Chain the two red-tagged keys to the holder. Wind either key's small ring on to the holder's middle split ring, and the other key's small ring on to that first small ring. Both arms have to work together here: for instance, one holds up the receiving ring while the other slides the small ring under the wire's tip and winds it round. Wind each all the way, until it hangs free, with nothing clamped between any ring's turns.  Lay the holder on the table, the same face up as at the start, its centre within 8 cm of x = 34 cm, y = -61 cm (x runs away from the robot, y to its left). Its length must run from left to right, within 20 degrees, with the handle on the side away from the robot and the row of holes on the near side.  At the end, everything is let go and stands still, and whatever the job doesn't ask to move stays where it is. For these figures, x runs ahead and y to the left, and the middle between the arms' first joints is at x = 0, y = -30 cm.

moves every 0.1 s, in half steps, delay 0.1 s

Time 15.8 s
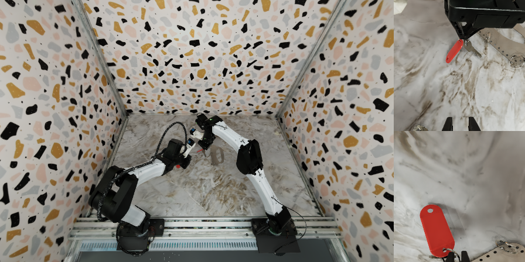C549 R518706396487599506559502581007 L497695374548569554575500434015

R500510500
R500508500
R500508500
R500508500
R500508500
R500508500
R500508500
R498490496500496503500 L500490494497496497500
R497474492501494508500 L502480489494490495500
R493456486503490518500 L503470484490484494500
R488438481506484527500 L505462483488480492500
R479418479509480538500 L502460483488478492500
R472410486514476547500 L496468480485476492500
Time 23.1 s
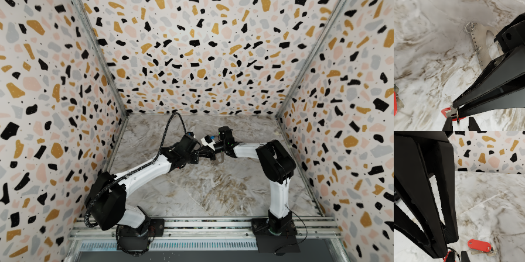C549 R504683370405515474474506596007 L503680367534577554594476476015

hold
hold
L500500503
L502500504
L502500504501504499494
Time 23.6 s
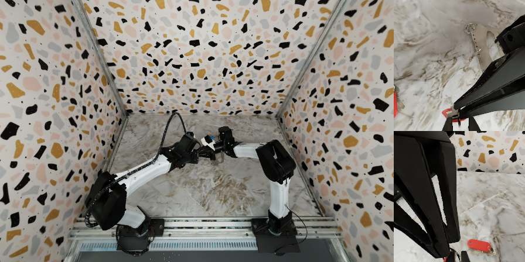C549 R504683370405515474475506597007 L503680368534577555594476476015

L503500503500502500494
L503500500500502500492
L503500500500502500494
hold
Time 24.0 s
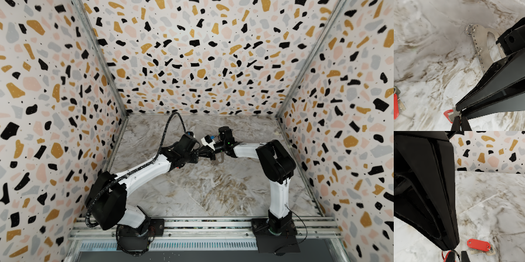C549 R504683370405516474475506597007 L503680368534576555594476476002

L504500498
L504500498
L504500498
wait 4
L501500501499500499514
L501500501499500499510
L500500500500500500506
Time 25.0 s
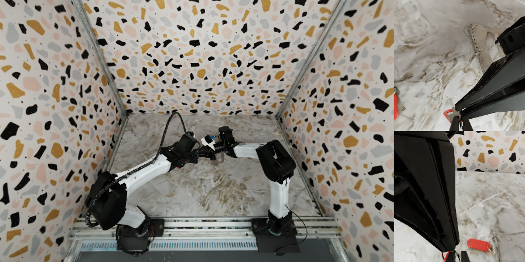C549 R504683370405516475475506597006 L503680368535576554593475475012

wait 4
L500500500
L500502500
L500504500
L499506501
L497506503
L497506503
L497506503
L499506501
L499506501
L497506500
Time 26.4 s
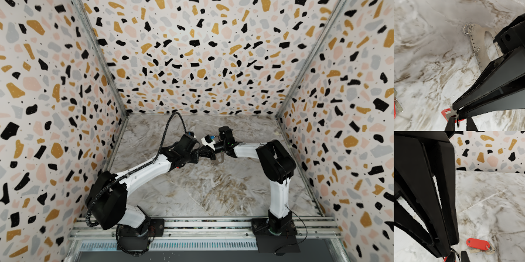C549 R504683370405516475475506597006 L504680368536576554593475474011

L497504500
L496504499
L496504499
L496506499
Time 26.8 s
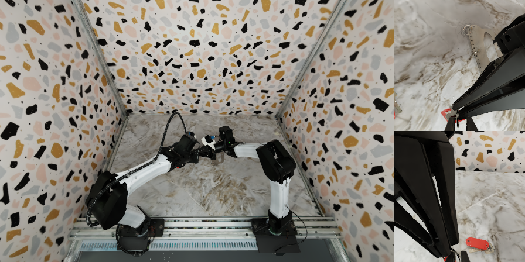C549 R504683371404516475476506597006 L504680368536576555593475474011

L496504499
L496504499
L496504499
L497504497
L497504497
L497504497
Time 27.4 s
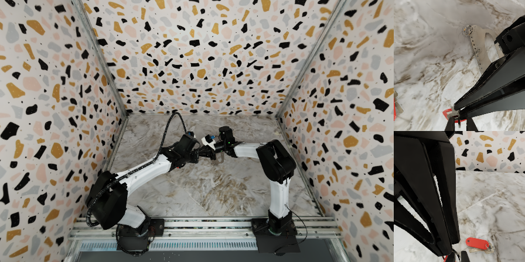C549 R504683371404516475476506597006 L504680369535576555593475475011

L497504497
L499504499
L499504499
L499504499
L499504499
L499504499
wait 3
L498500496
L497498495
L497496495510498495500
L497494495522498493500
L498490496532498488500
R499496499 L507480501540498485500
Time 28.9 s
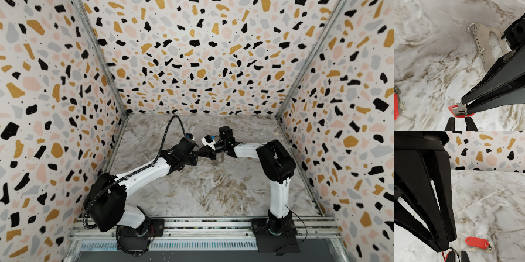C549 R504683370405516475475506597005 L502684367534575557594477475011

R499500504500502500507 L512458513548496479500
R499504507 L524432524556496472500
R499506507 L529418531561498471500
R499506507498504496507 L529418531562498469500
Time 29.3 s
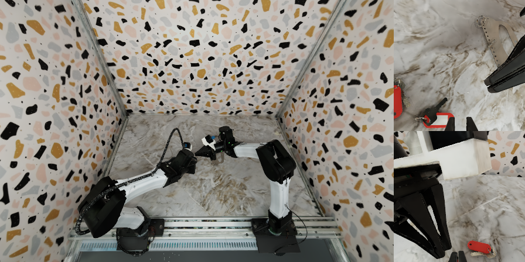C549 R504682370405514473473504596002 L499691363533568566594479474011

R499508507 L526420531551500473500
R499506507 L527418530540500476500
R500506506497504497507 L529414531533502478500
R499504504 L527422524526502483500
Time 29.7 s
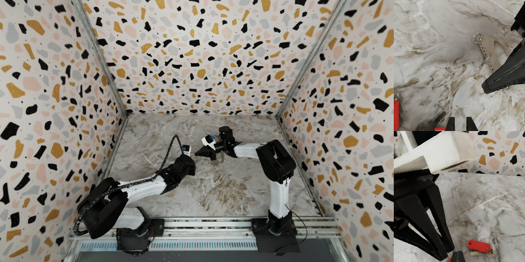C549 R504682370405515473474505596000 L500690365535556575594478473011

R499502504 L524432518522504485500
L522438514519504488500
L522440514518504486500
L521444513516504488500
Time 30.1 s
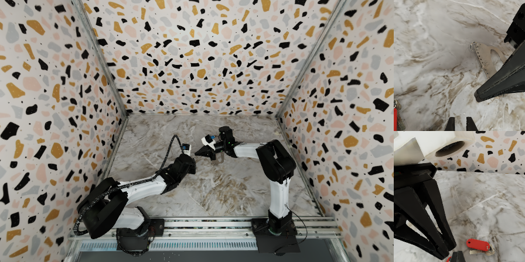C549 R504683370405515474475506597000 L501687366535552577593478472011

L516450512512504489500
L513462509509502492500
L509478505504502496500
L503496500
